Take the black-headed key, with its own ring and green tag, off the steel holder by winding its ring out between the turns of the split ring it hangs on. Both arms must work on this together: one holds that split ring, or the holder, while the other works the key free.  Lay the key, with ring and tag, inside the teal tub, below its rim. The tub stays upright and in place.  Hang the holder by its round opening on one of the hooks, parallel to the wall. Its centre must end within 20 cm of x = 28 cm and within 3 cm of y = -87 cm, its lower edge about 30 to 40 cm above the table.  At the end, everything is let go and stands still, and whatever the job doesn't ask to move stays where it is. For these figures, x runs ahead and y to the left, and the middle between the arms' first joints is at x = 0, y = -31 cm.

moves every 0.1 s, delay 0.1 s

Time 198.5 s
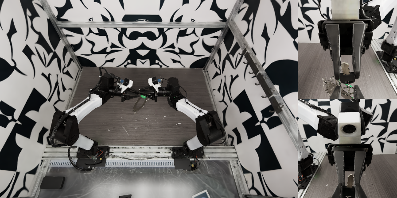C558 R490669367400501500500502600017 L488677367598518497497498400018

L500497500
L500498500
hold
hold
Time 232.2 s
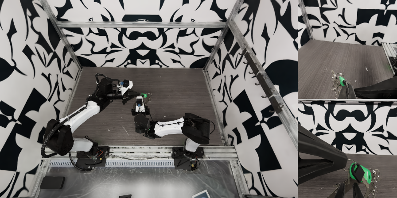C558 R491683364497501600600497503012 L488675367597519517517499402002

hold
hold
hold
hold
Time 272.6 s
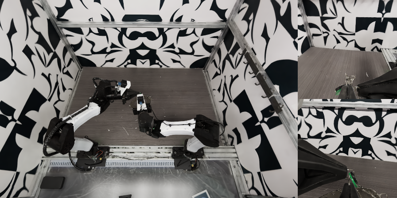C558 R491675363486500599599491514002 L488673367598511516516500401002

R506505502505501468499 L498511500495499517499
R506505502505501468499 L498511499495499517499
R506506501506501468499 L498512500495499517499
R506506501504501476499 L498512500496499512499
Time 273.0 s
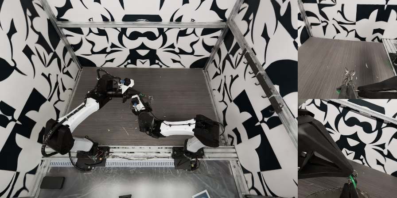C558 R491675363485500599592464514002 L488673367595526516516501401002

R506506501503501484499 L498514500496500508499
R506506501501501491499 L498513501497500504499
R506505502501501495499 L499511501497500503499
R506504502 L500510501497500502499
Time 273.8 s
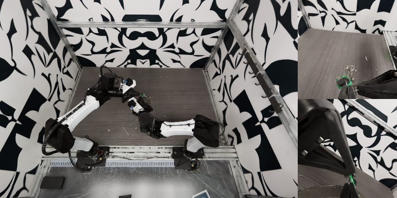C558 R491677362483500599583446515002 L488675367593534515516500401002

R504496501500502503499 L499502501
R504496501500502503499 L499502501
R504496501500502503499 L499502501
R503496501500502503499 L499502501
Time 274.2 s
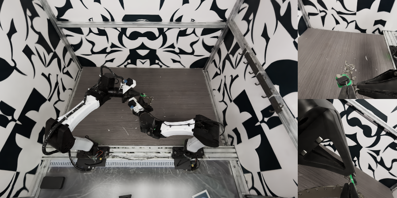C558 R491677363483500599583446514002 L488675367593535515516499401002

R503497500 L499502501
R503497500 L499502501
R502497500 L499502501
R502497500 L499502501
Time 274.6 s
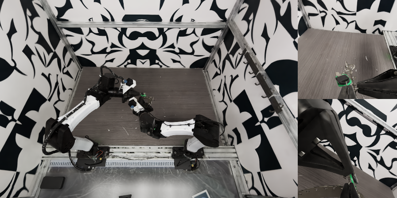C558 R491677363484500599584447514002 L488675367593534515516500401002

R502497500 L499502501
R501497500
R501497500
R501497500
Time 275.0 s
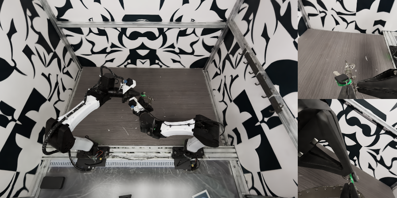C558 R492677363484500599584447513002 L488675367593534515516500401002

R501497500
R501497500
R501497500
R501497500
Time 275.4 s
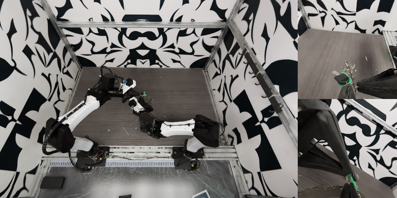C558 R492677363484500599584447513002 L488676367593534515516500401002

R501498500
R500498500
hold
hold
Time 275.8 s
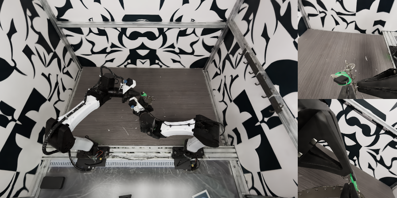C558 R492677363484500599584447513002 L488675367593534515516500401002

R500498500502500492499 L500501500498500507499
R500497500503500484499 L500501500497500513499
R500497500505500477499 L500501500496499518499
R500497500505500474499 L499502500497499521499
R498499500505499471499 L497505500498498523499
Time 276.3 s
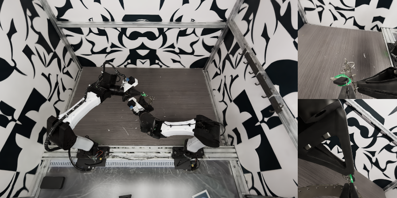C558 R492676363485499599577438511002 L489674367590542512515497401002

R497500500505499469499 L496507499498498525499
R496501500505498469499 L495509499498498526499
R495501500505498468499 L493510499498498526499
R494500500506497469499 L492511499498499526499
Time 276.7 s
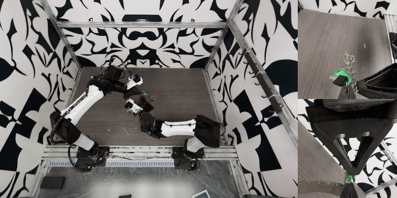C558 R493675363487499599559419507002 L491673367581558510515497401002

R493500499506497469499 L492511499498499527499
R493500499504496477499 L491511498499499521499
R492501499503496485499 L489513498499498516499
R491501498502495491499 L489513498500498512499
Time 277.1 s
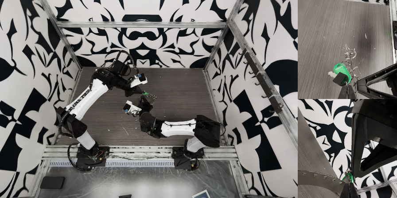C558 R494675363488499599537407503002 L492672368571570509515497401002

R491501498501495494499 L490512498500499510499
R492501498501495496499 L490512499500499510499
R492501499501495498499 L491511499500499509499
R493500499501496499499 L492511499500499509499
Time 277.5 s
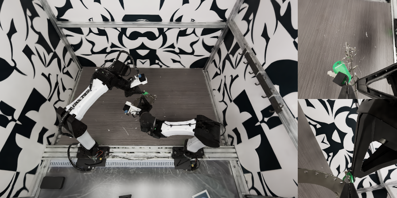C558 R493675363487499599532405503002 L491673368569571509515498401002

R494500499501496500499 L492511499500499509499
R494500499501496500499 L493511499500499508499
R495500499500497501499 L493511498500499508499
R496500499 L494511499500500508499
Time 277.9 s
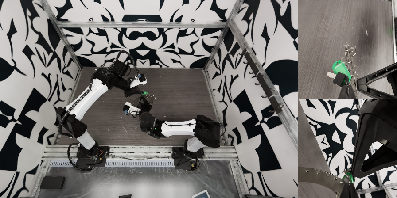C558 R493675363486499599530405503002 L490673367568572510516498401002

R496500499 L494511499500500508499
R497500499 L494511498500500508499
R498500500 L495511498499500507499
R498500500 L495511499499500507499
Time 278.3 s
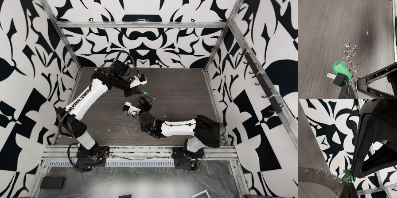C558 R492675363485499599530405503002 L490673367568573510516498401002

L495511498499500507499
L495511498499500507499
L496511498500500506499
L496510498500500506499
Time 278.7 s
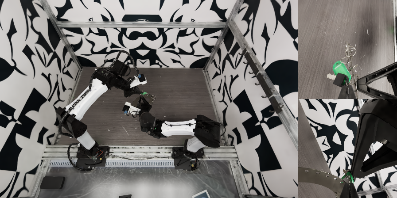C558 R492675363484499599531405504002 L490673368567573510517498401002

L496511498499500506499
L496510498499500506499
L496510498499500506499
R500500499499500508499 L496510498499500506499
R500500499498500516499 L497510498499500507499
R501500499496500522499 L497510498499500507499
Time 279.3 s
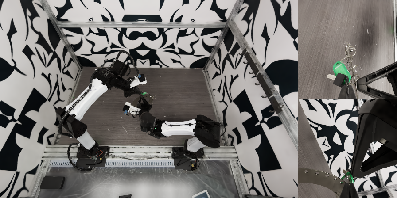C558 R492675363484499599533406504002 L490673368567573510517498401002

R502499498495501527499 L497510498499500507499
R503499498495501529499 L498510498499501507499
R503499498495502529499 L499510499499501507499
R503498498496502522499 L499509499500501506499
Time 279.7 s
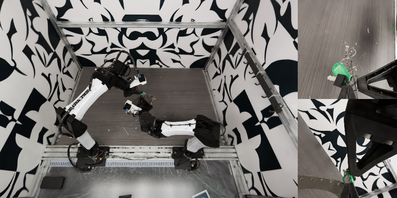C558 R492675363483499599554416508002 L489673367566575510518498402002

R503498498497502515499 L499509499500501506499
R503498498498502508499 L499509499500501506499
R503498498499502505499 L499509499500501506499
R503498498500502502499 L499508499501501505499
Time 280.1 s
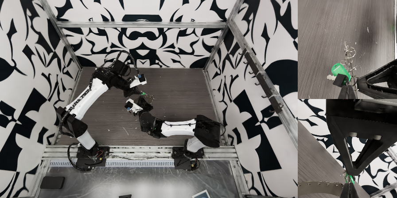C558 R492676363483499598565425511002 L489673367565575510518497402002

R503498498 L499508499501501505499
R503498498 L499508499501501505499
R503498498 L499508499501501505499
R503498499 L499508499501501505499
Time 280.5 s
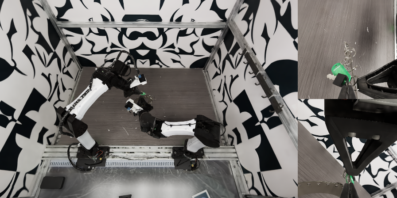C558 R492676363483499599566425510002 L489674367565575509517497402002

R503498499 L499508500501501505499
R502498500 L499508500501501505499
R502498500 L498508501501501505499
R502498500 L498508501501501505499
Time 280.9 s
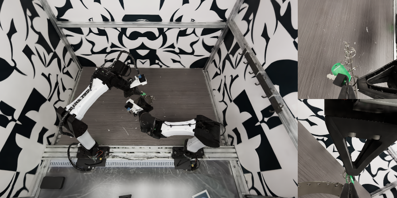C558 R492676362484499599566425510002 L489674367565575509517497401002

R502498500 L498508501501501505499
R502498500500501499499 L498508501501500506499
R503498500501501497499 L498508501501500507499
R504498500501501495499 L498508501501500508499
